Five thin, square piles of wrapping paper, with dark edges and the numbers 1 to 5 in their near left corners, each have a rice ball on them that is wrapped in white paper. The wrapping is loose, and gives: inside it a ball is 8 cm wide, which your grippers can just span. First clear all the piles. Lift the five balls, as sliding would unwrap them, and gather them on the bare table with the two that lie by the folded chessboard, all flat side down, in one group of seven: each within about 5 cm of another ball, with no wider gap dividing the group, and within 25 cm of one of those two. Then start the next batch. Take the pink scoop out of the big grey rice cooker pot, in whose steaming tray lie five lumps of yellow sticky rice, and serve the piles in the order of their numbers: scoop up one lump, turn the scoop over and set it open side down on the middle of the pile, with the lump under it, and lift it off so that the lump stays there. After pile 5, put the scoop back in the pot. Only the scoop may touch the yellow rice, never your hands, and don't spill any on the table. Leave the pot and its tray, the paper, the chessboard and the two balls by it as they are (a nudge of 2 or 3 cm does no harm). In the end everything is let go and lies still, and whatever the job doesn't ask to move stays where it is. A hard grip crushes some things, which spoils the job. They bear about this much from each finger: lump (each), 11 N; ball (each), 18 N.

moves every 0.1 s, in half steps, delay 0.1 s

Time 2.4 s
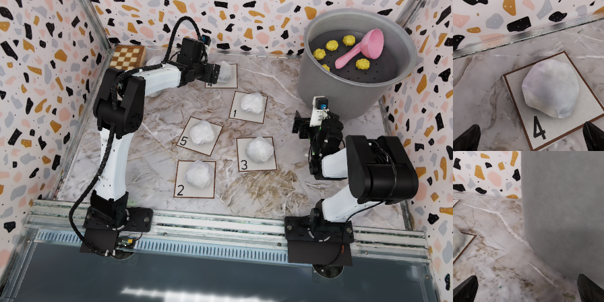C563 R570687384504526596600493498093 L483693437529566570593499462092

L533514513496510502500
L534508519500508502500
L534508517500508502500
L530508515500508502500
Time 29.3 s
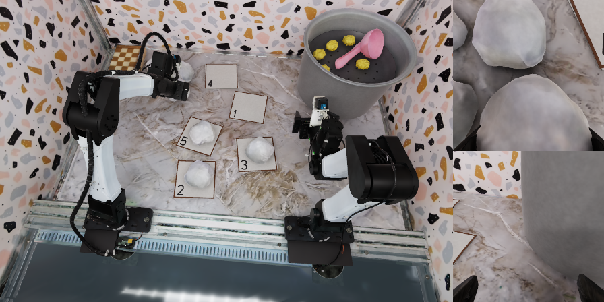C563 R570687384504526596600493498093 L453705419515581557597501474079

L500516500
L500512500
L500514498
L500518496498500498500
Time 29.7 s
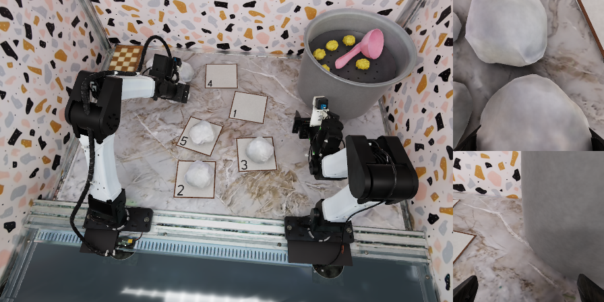C563 R570687384504526596600493498093 L453707419515581556596501474079

L499520494
L499518494
L498512496
L500506498
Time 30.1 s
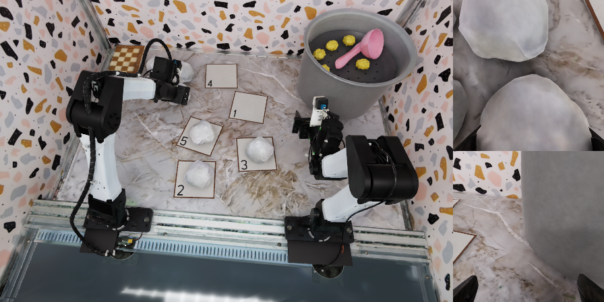C563 R570687384504526596600493498093 L453710419515582556596501474079

L500502500498500496514
L500502500498500496513
L500504498496500498508
L497510490492500499500
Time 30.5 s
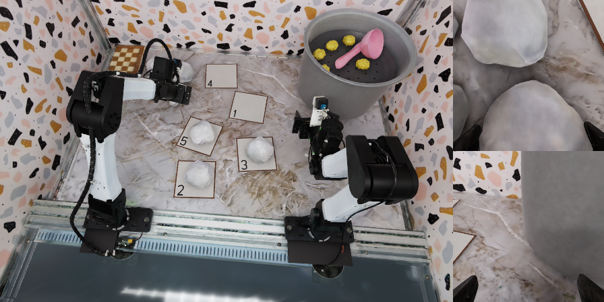C563 R570687384504526596600493498093 L453709420515580558596501474091

L497512488492500501500
L495512488492500501500
L495512488492500501500
L495510490492500501500
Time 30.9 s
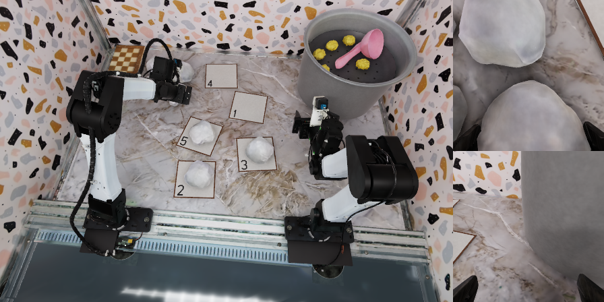C563 R570687384504526596600493498093 L453709420516580557596500473091

L495506494
L498504498
L498504498
L500504498
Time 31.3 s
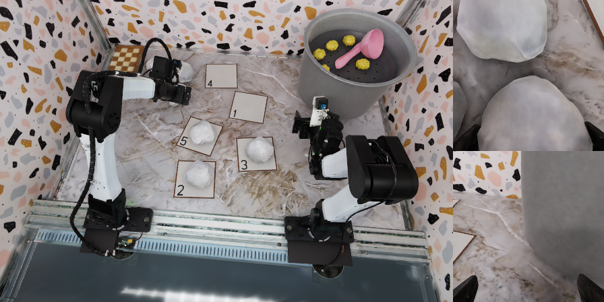C563 R570687384504526596600493498093 L453709419516582555596499473091

L500504500
hold
hold
hold
hold
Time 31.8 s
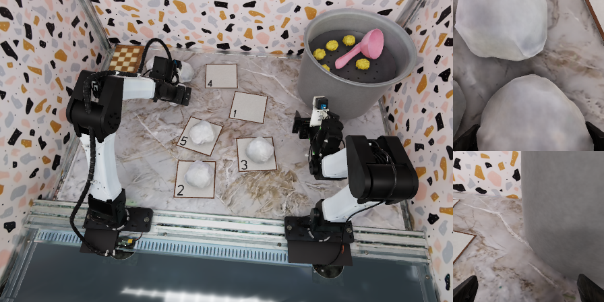C563 R570687384504526596600493498093 L453710419516582555596499473091

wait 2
L497480486494500503500
L491460471488500505500
L495420472490500503500
L500378480500502500500
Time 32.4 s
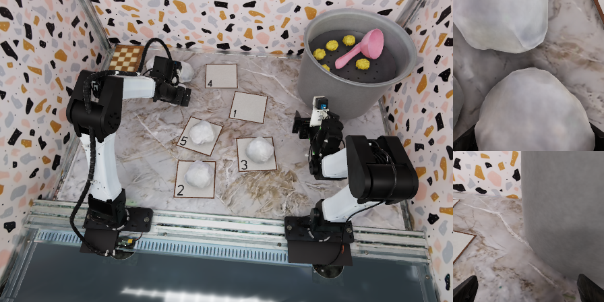C563 R570687384504526596600493498093 L452710416515585550596499473091

L532358481512510497500
L561364470519516494500
L577416448514522495500
L586460433506526497500
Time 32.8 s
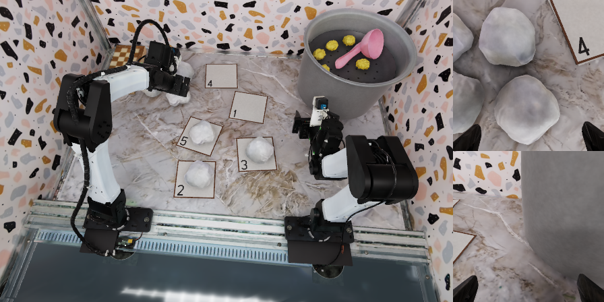C563 R570687384504526596600493498093 L456692415518582555595499470091

L577492424500524500500
L547498445500516500500
L547488449504516500500
L555478448506518497500
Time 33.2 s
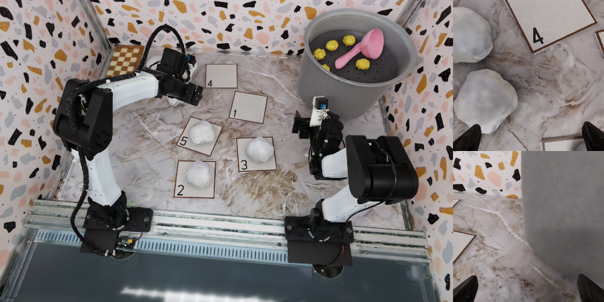C563 R570687384504526596600493498093 L467692406524583551591499459091

L568476439508522497500
L556474454508518497500
L554478454508516495500
L555478452508516495500
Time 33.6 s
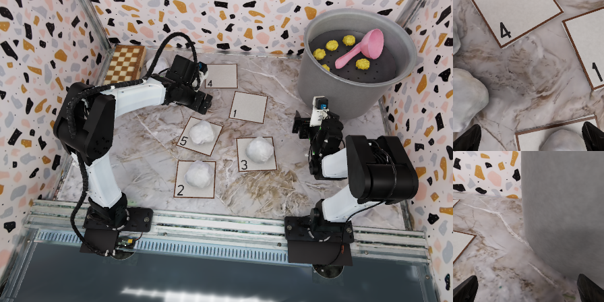C563 R570687384504526596600493498093 L476692398529583548587499450091

L564480439508520495500
L553478452508516495500
L553478452508516495500
L553478452508516495500
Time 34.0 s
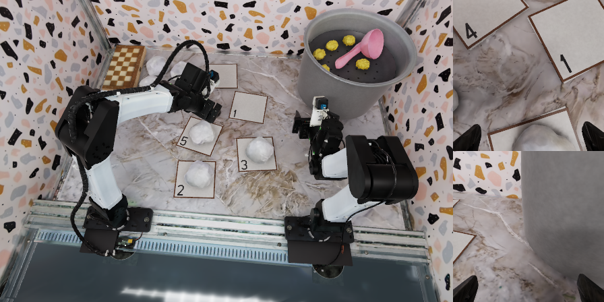C563 R570687384504526596600493498093 L485693390534583545581498442091

L562480441508518495500
L549478453508514495500
L549478453508514495500
L551478452508514495500
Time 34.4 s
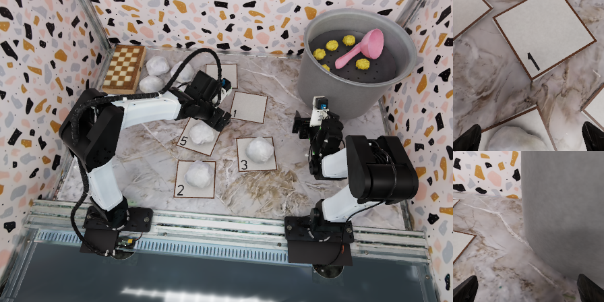C563 R570687384504526596600493498093 L494694382538583541575498434091

L561480443508518495500
L547480453506514495500
L547482453506514495500
L551484452506514495500
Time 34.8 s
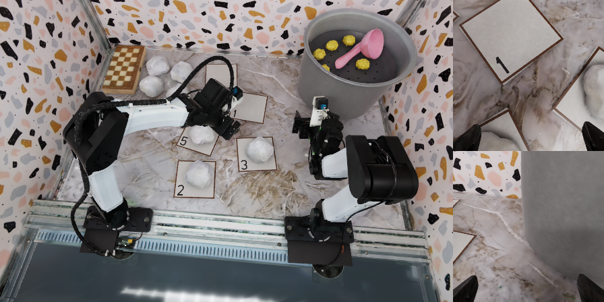C563 R570687384504526596600493498093 L502693375542582538569499427091

L563484445506518495500
L552484456506514495500
L556486458506514495500
L556490460506514495500
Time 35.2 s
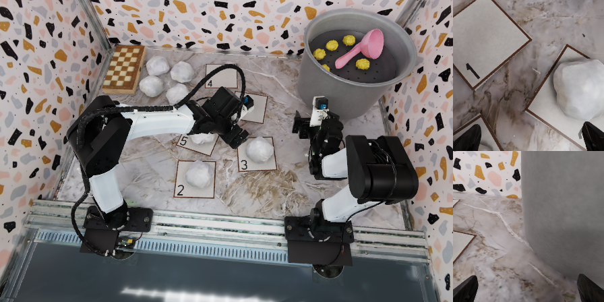C563 R570687384504526596600493498093 L509693366546582534561499421091

L560492458504516496500
L556494458504516496500
L549492465504512496500
L540490474504510496500
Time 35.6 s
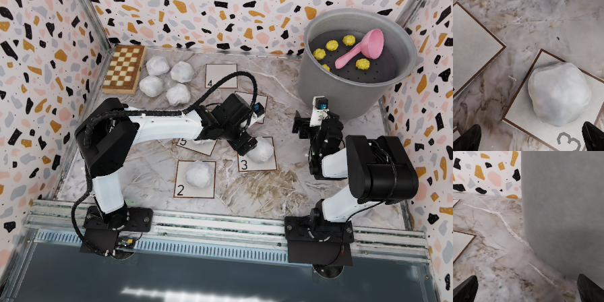C563 R570687384504526596600493498093 L517693360549582531555499417091

L536490478504508496500
L532490481504508496500
L526492481504506496500
L524492483504506498500
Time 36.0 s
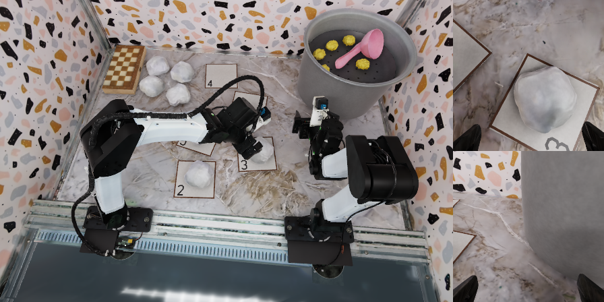C563 R570687384504526596600493498093 L521693357550581529552499415091

L524490483504506498500
L527490485504506496500
L522492484502506498500
L517494486
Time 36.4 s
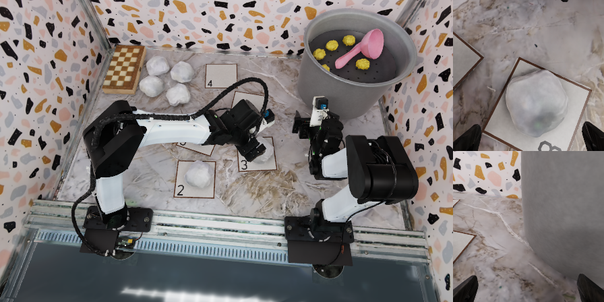C563 R570687384504526596600493498093 L523693356551581528550499413091

L513492491
L509494491
L507494493
L507494493
L507494493
L505496493
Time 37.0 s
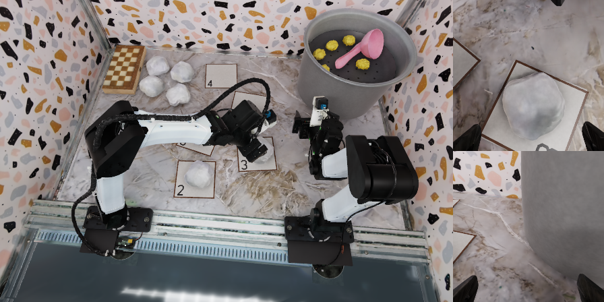C563 R570687384504526596600493498093 L525693355552581528549499413091

L504498496
hold
hold
hold
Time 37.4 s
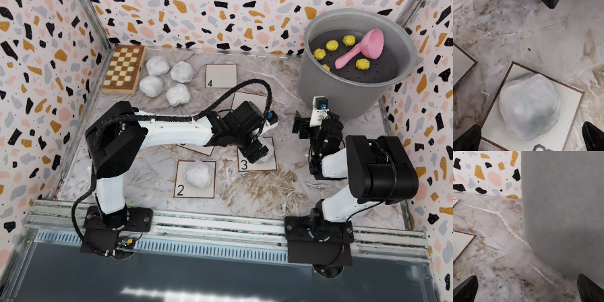C563 R570687384504526596600493498093 L525692354553580528548499412091

L513518507504500496500
L526534513505500491500
L528556513505500491500
L521570512504500496500
L511568505502500498500
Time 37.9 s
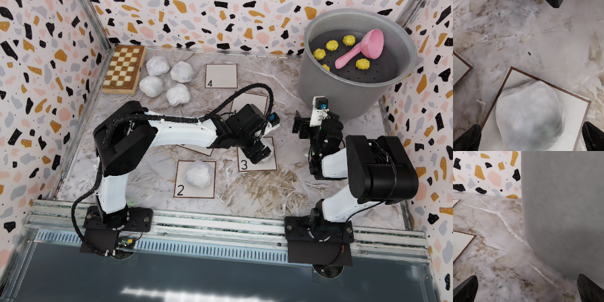C563 R570687384504526596600493498093 L528698356554579529548499412091

L504562504500500500500
L502546502
L500536500500500502500
L498524498
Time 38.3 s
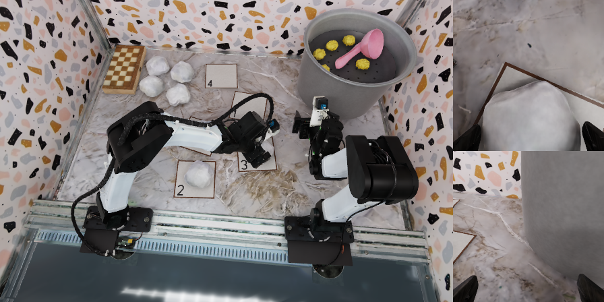C563 R570687384504526596600493498093 L530707356553580528548499412091

L496516498
L496510498500500500495
L496508500500500500495
L496508500500500500495
